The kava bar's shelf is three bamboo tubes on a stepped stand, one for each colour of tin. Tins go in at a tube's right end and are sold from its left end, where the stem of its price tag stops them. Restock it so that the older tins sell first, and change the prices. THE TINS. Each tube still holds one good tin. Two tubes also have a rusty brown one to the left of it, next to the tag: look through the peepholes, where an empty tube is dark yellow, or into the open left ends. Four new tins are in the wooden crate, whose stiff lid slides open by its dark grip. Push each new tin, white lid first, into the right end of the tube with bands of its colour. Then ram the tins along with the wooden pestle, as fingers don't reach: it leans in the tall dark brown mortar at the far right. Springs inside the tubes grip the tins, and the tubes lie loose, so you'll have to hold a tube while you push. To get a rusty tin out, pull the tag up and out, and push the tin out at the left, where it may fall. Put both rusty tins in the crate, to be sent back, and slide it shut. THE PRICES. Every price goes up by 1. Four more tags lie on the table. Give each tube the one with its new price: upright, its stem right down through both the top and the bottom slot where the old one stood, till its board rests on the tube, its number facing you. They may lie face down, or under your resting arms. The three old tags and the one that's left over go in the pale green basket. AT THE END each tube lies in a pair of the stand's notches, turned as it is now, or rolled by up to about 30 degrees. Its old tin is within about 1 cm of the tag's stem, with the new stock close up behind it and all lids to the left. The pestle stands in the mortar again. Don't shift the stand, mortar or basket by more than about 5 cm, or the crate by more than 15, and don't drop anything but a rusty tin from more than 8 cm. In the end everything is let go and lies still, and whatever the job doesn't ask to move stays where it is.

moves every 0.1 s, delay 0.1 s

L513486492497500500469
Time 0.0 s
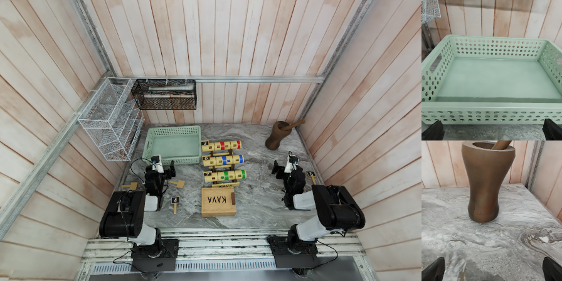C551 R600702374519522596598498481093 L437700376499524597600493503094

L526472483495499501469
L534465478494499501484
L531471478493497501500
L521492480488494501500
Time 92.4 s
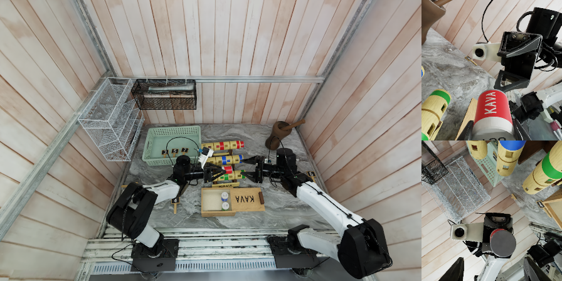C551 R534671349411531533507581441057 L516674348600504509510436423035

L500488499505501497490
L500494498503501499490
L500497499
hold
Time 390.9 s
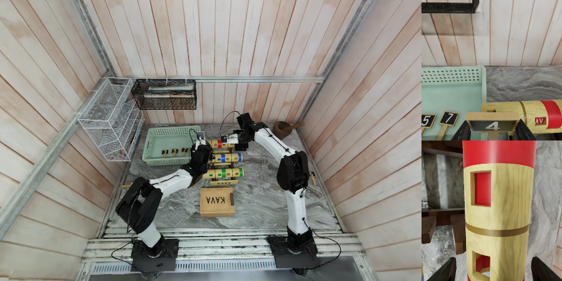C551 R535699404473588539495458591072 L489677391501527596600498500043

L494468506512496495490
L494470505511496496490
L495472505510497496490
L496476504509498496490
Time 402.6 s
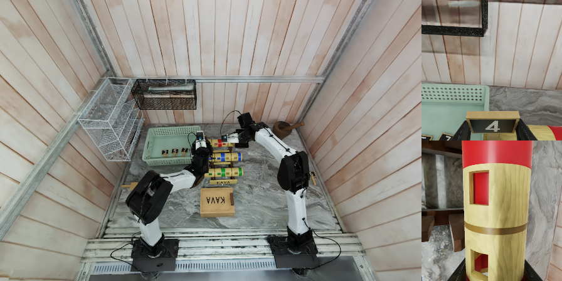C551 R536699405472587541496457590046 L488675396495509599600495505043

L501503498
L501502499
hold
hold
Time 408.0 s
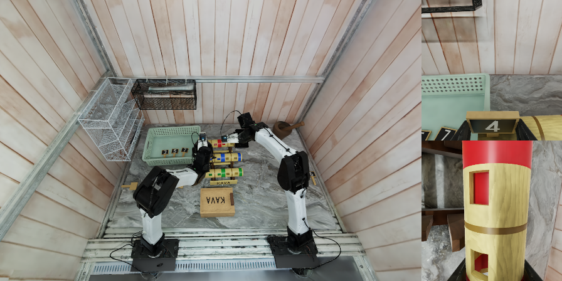C551 R535698405471587541494456590046 L488685400495517598600503504043

L501504502498500501490
L501507502
R501500502 L501508502
R501500503 L501511502497500502490
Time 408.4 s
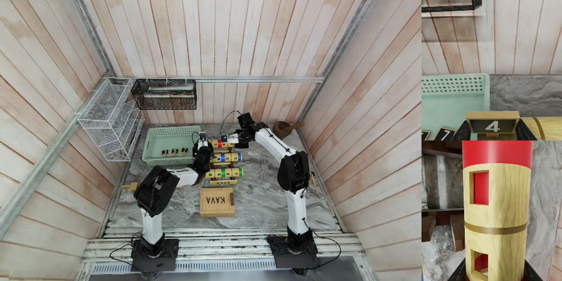C551 R535699405472587540496458590046 L489685401495517598600503505043

R501500503 L501512502497500502490
R501500503 L500511502497500502490
R500500503 L500511502497501502490
R501500503 L501511502497501502490
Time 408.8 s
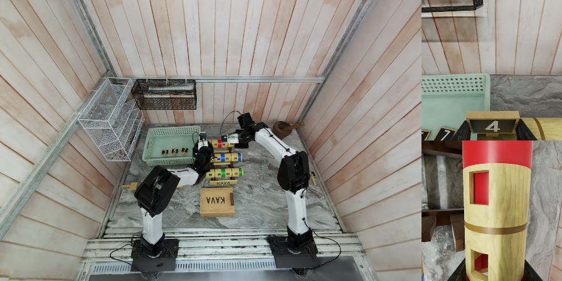C551 R535699405472587540496458591046 L489685401494517598600503506043

R500499503 L501511502497501502490
R500500503 L501511502497501502490
R500500503 L501511502496501502490
R501500503 L500511502496501502490
R501500503 L501511502496501502490
R500500503 L501511502496501503490
R500499503 L501511502496501503490
R501500503 L501511502496501502490
R501499503 L501511502496502502490
R500500502 L501511502496502502490
R500500502 L499512500497502501490
R500499502 L498514498498502500490
R500500502 L498514498498503500490
R500500502 L497514497498503500490
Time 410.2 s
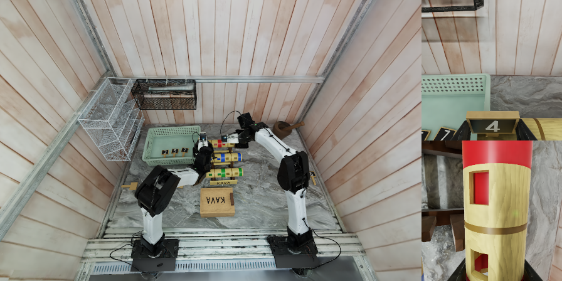C551 R535699405472587540496458590046 L489685401493516598600502506043

L498514498497503501490
L498513498497502501490
L498514498496502501490
L498515498496502501490
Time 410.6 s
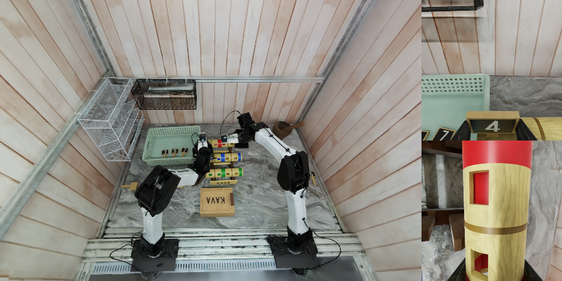C551 R535699405472587540495457590046 L488686401495515599600501505043

L498517498496502502490
L499519499495501503490
L499519499495501503490
L499518499495500504490
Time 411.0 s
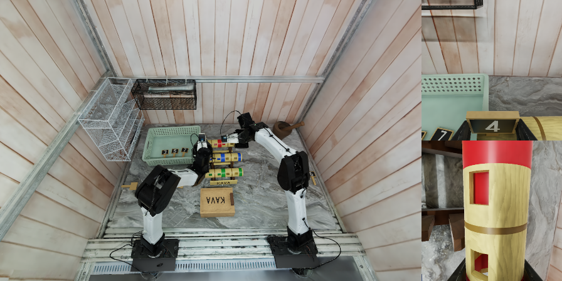C551 R535699405472587540495457590046 L488686401496515599600500504043

L499518499495500504490
L499518499494500504490
L499518499494501504490
L499518499494501504490
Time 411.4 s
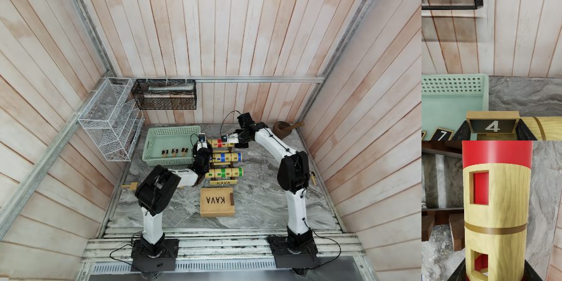C551 R535699405472587540495457590046 L488686401496515599600499504043

L499518499494501504490
L499518498494501504490
L499518499494501504490
L499519499494501504490
L499518499494501504490
L499518499494501504490
L499518499494501504490
R501501500499500500527 L499518499494501504520
R501501500499500500527 L499518499494501504520
R501499502500501501518 L499516498495500504514
R503491510503503503500 L501506497497500502500
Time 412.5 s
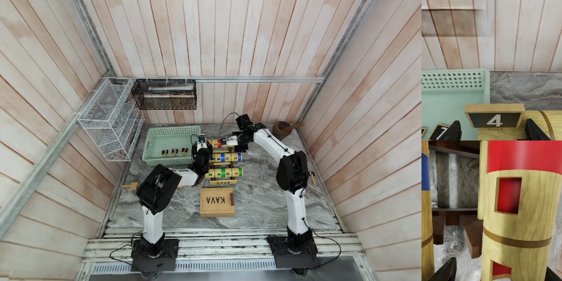C551 R535701402473589536491461591071 L488689401496517598600501504061

R503490509503503503500 L501506497497500502500
R503490509503503503500 L501505497498500502500
R507478503505503504500 L502504484497502503500
R511465497507504504500 L504502472497504503500
R518454490508505505500 L503500461497505502500
R522443484510506506500 L505489460499506500500
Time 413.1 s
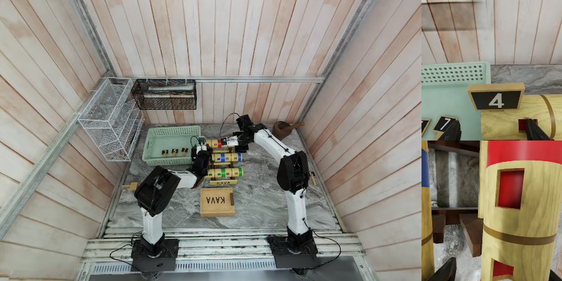C551 R536700401473589537493459591072 L487694395497523597600505502061

R518450488509505506500 L506481473502505499500
R524467489507510507500 L507476480499502494500
R530484491506514509500 L509471484496499490500
R534495490504515509500 L510469484495498488500
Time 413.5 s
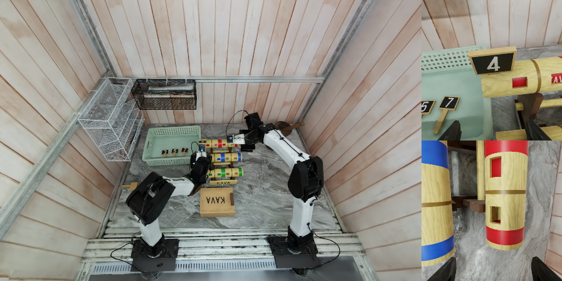C551 R544693395473587542501457590072 L488695386501532595600507497061

R536489493507517511500 L511465486494496486500
R533481498510518512500 L510462489494495483500
R529479498511517512500 L509459492495494482500
R531480499511517512500 L510455492496493481500
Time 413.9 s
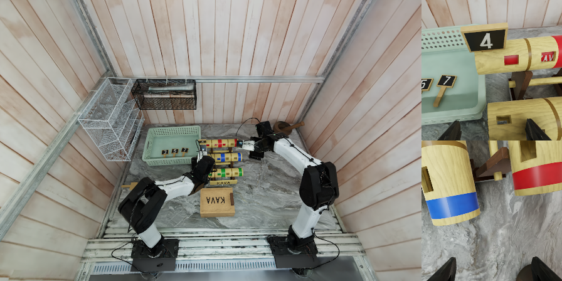C551 R556697389475587544517460590072 L489696380501546589600503498061

R533483498511518512500 L511455491495493480500
R531485497510517511500 L511457492496494481500
R532485497510517512500 L511457491495494481500
R533485497510517512500 L511457490495493481500
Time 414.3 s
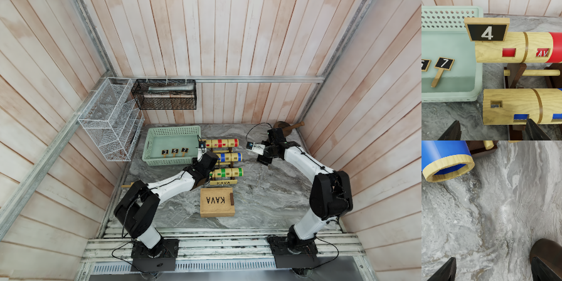C551 R567699384478584550536460584072 L491693376500559581600495503061

R532486498510516511500 L513457491496493481500
R533487497510517511500 L513456491496493481500
R533487497510517511500 L513457491495493481500
R531487497509516510500 L512458492496494481500
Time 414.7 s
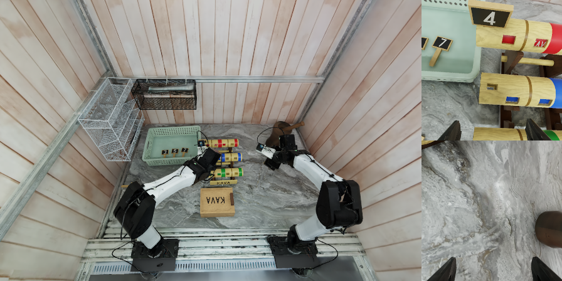C551 R578701379480581555554462576072 L492690372501571571599488510061

R533487497509516510500 L513460492495494481500
R534488496510517510500 L513463491494494482500
R532490495509516509500 L512462494495493483500
R533490495509516509500 L513464495494493483500
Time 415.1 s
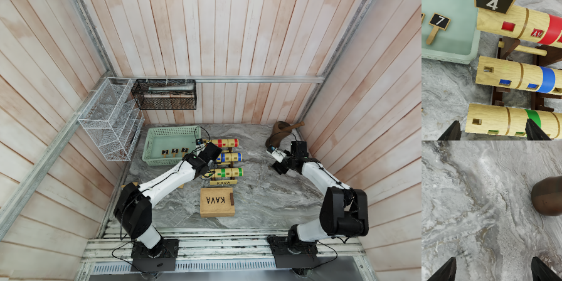C551 R590703374484579559569467564072 L494686367506580560596480518061

R535489496510516509500 L513469494492493483500
R533489496510515508500 L514473494493494484500
R535490495509515508500 L513473494492494484500
R535490495509515508500 L512472495492493484500
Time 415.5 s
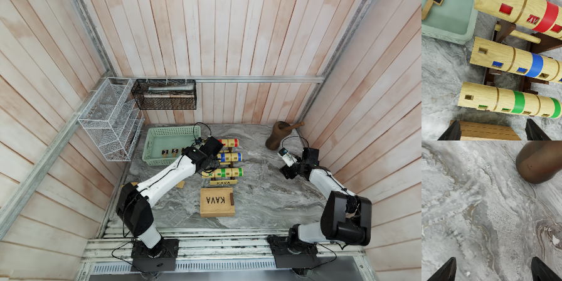C551 R602706369489578562582472550072 L497682362511587548593474525061

R534491495509515507500 L512471497493493485500
R534492494509515507500 L512471496493493484500
R535492494509515507500 L513472495492493484500
R534491495509514506500 L512473496493494485500
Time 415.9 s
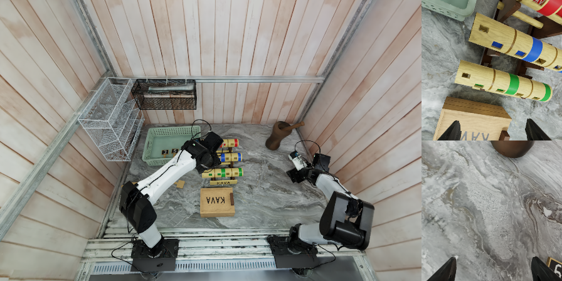C551 R614709364495576564593480532072 L499679357517593532589471535061

R536492494509515506500 L513472496493494485500
R536494494508515507500 L513473495492494485500
R535495494507514506500 L513473496493494485500
R536498494507514506500 L513473496492493485500
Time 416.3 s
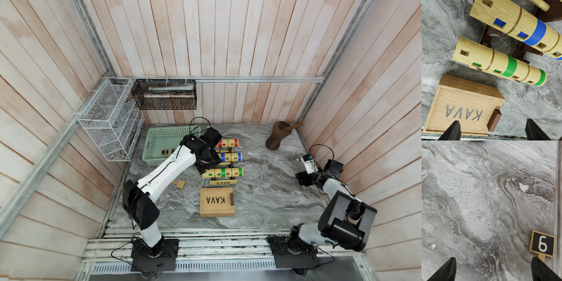C551 R625709360500575567598485516072 L500676353523595521585470543061

R534500493506514507500 L513474496492494485500
R534501493506514506500 L513474497493494486500
R523498497506509504500 L511477500497495488500
R519496500506507503500 L510480503501496491500
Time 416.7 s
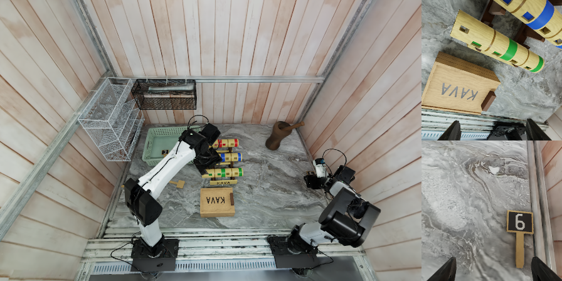C551 R635712355506574567600492500072 L502674349530595508581470551061

R518495500505506503500 L508482507504497492500
R519496499505507502500 L508482511507497493500
R519494501505506501500 L508482513508497493500
R517491503506505500500 L507482514508497494500
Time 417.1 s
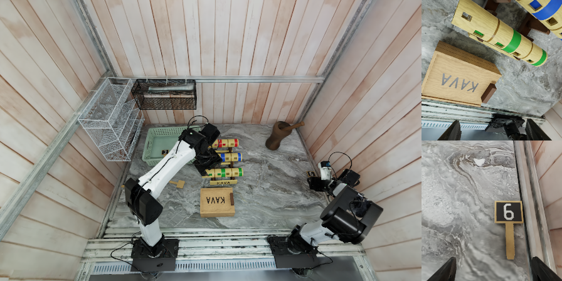C551 R640714352507575566600498492072 L503673347532595504579471554061

R516491504506504500500 L507482513508498494500
R516490505506504499500 L505485511507499495500
R516489505505504499500 L503491507505499497500
R517488506506504498500 L501495503503499498500
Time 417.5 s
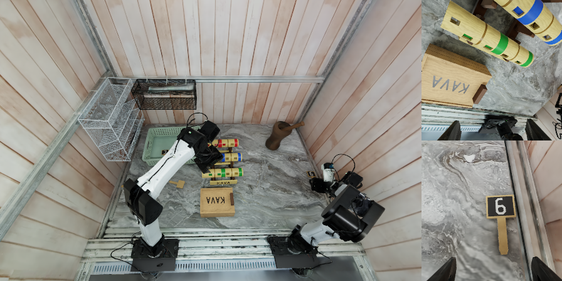C551 R642716351508575566599500488072 L504670350536593509577465554061

R516487506506503498500 L500496501
R514486508506502497500 L499497499
R512485509506501497500 L498497498
R511485510506501496500 L498499498
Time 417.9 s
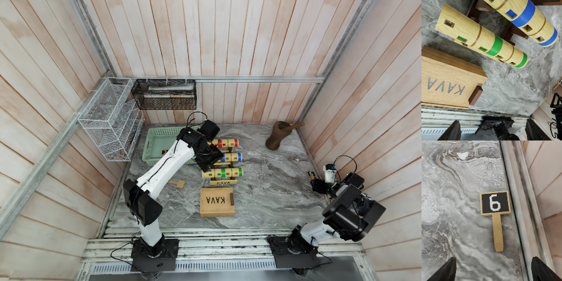C551 R644716350509575566599502485072 L505669351537592511576463553061

R511485510506501496500 L498501498
R511485509505501496500 L498503499
R509487508505500497500 L499503499
R506490506503500498500 L499503499
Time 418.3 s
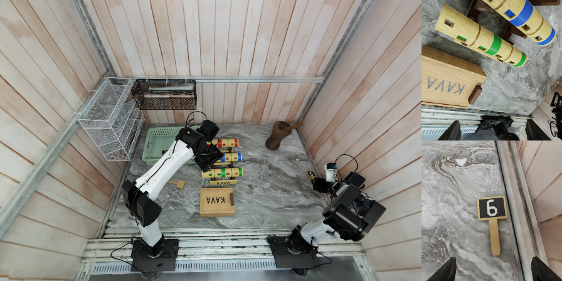C551 R645714351510573568599500485072 L505669351538592512576462553061

R503495503 L499502499
R500499500 L499502499
hold
hold
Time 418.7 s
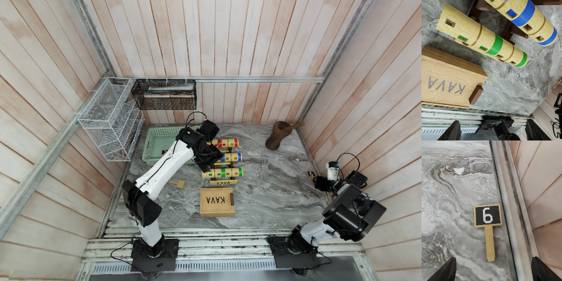C551 R647713352511571569599499485072 L505669351537592511576463553061

hold
R498512502500498500462
R497521504500497500462
R496527505500497500481
R494528502499497500500
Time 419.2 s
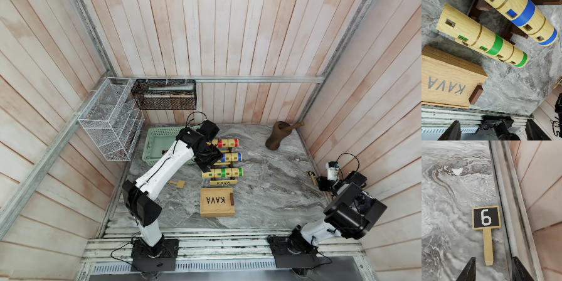C551 R647715354511571570599500485034 L505669351537592511576463553061

R494524501499497500500
R494520501500497499500
R494518501500497499500
R492518499499497499500
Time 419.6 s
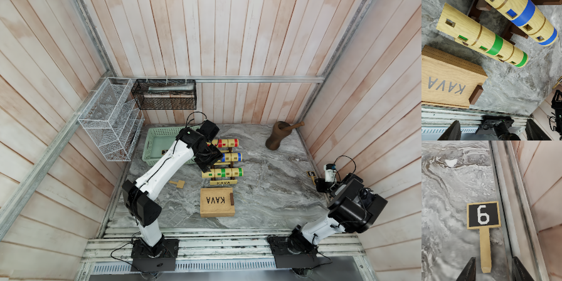C551 R648721354511571570599500485034 L505669351537592511576463553061

R492517499499497500500
R492517498499497500500
R491517498499497500500
R491516497498497500500
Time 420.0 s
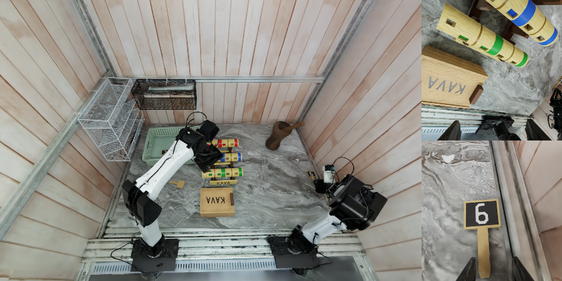C551 R648723355511570570599499486034 L504669350537592511576463553061

R491512497
R491510498
R491509497
R491509497
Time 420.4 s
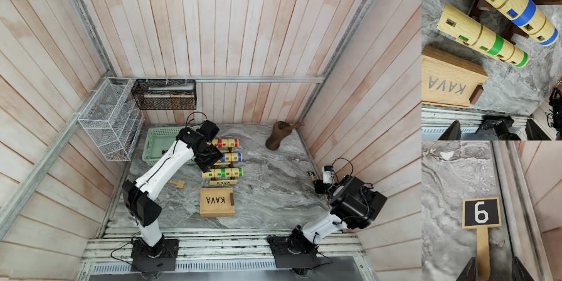C551 R648725355511570571599499486034 L504669350537592511576463553061

R490510497498498501500
R491509497
R494507498
R498502499
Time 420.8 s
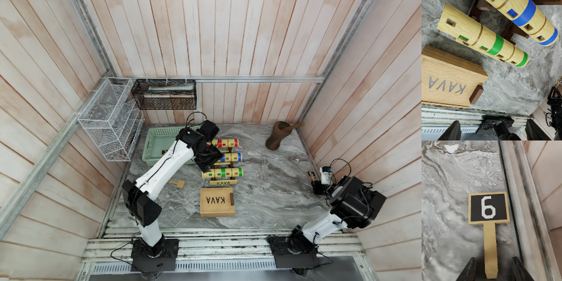C551 R646726354509571570599500488034 L504669350537592511576463553061

hold
hold
R500501499500500500466
R500501499500500500466
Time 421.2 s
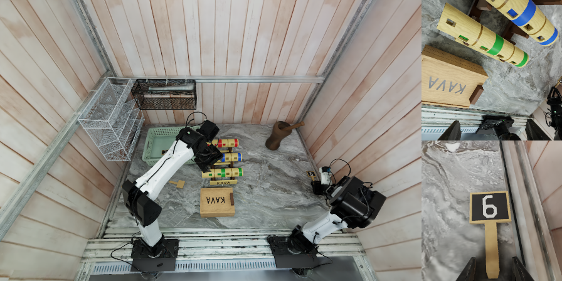C551 R646727354509571570599499488024 L504669350537592511576463553061

R500501499500500500487
R500501499499500500490
R500501499499500501490
R500501499499500501490
R500486499 L501500499501499500500
R500471499 L502501498502498501500
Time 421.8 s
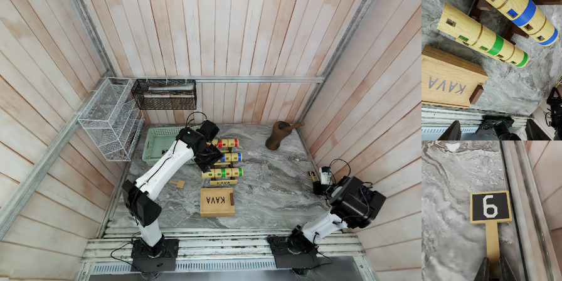C551 R646727354509571570599499488011 L504669350537592511576463553061

R500470499 L503500498
R491463500503498498490 L504497501
R481463500504496497490 L505496501
R475466499504495497490 L505497501
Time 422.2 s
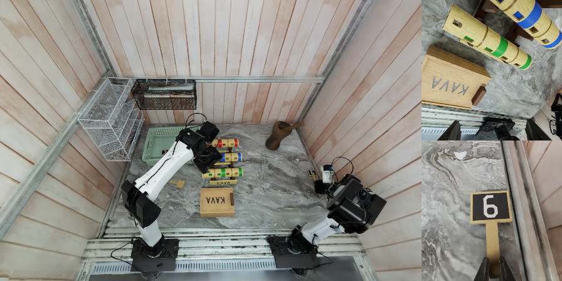C551 R644719353508571570599499489011 L503670350535593512575465555061

R465473497505494498490 L505497501
R460481495505493499490 L506497501
R455485494505492499490 L505497501
R470486498505495499490 L503498501
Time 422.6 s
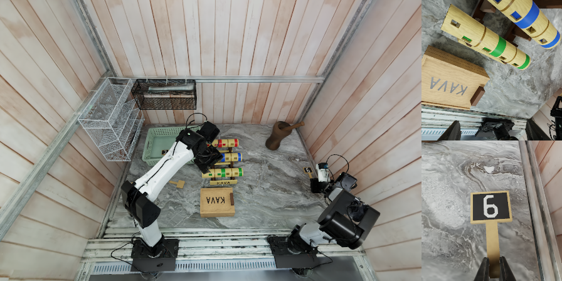C551 R633713352505568573600496497011 L504670350535593513575464555061

R471484499506495499490 L501498501
R468484499506495499490
R460482497507494498490
R472484499506496499490
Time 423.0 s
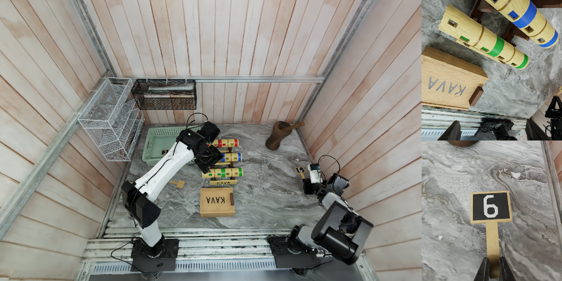C551 R620710351499565576600494507011 L504670350536592513575463554061

R475485498505497499490
R472487497504498499490
R462486495505496498490
R475488496504499499490
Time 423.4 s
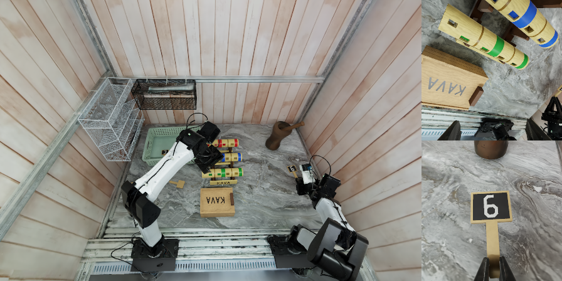C551 R608706351494560580598491515011 L504669350536592513575463554061

R478488496504500499490
R476490496504500499490
R465488495505497498490
R478489497504500499490
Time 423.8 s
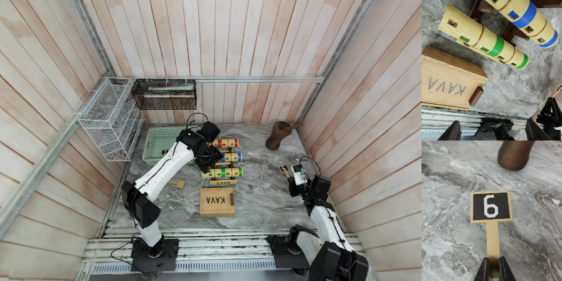C551 R599704350489557581597488521011 L504669350536592513575463554061

R481488498504501499490
R478489497504501499490
R467486496506499498490
R480487498505501499490
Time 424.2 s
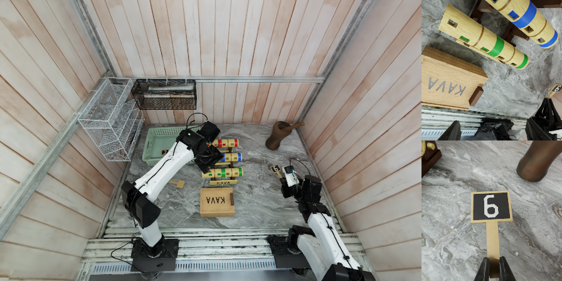C551 R587701348484555582595485529011 L504669350536592513575463554061

R484487499505503499490
R483486500505504499490
R469483498507500498490
R482485500506503499490
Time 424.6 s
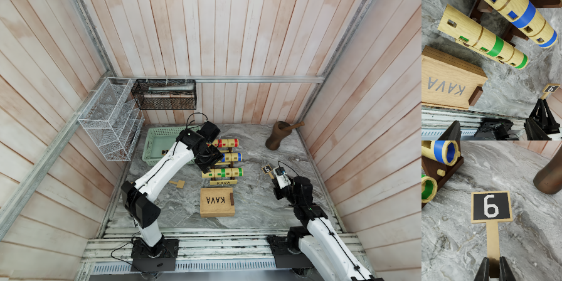C551 R576699347478553582592482536011 L505669350536592514575463554061

R486482503507505500490
R484479504509505500490
R470474503510501500490
R466468505512500501490
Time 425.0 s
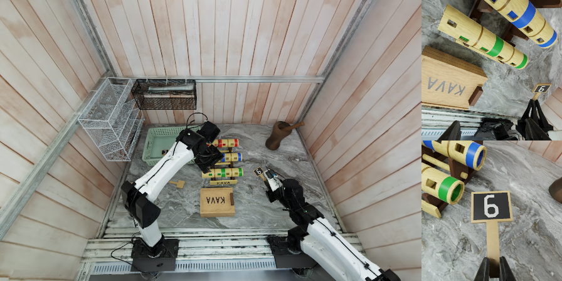C551 R565699344474553581588478543011 L505669350536592514575463554061

R468464509513502502490
R466457512516503504490
R464452512517502506490
R463451512517502506490
